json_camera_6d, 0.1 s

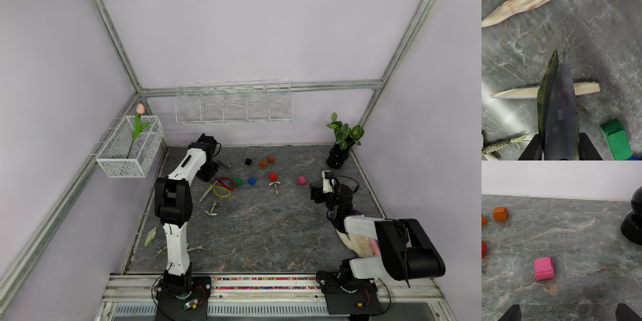R 363 113 911, -7 -45 89, 100 -9 3, 75. L -156 85 962, -5 52 85, 55 -70 45, 30. Camera 880, -4 -66 -75
{"right": {"position": [0.363, 0.113, 0.911], "rotation": [-0.067, -0.889, -0.452, 0.996, -0.090, 0.028], "gripper": 0.075}, "left": {"position": [-0.156, 0.085, 0.962], "rotation": [-0.831, -0.495, 0.253, 0.553, -0.698, 0.454], "gripper": 0.030}}

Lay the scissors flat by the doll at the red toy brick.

{"right": {"position": [0.301, 0.149, 0.871], "rotation": [-0.016, -0.939, -0.343, 0.992, -0.058, 0.113], "gripper": 0.035}, "left": {"position": [-0.088, 0.102, 0.921], "rotation": [-0.625, -0.703, 0.338, 0.779, -0.539, 0.320], "gripper": 0.000}}
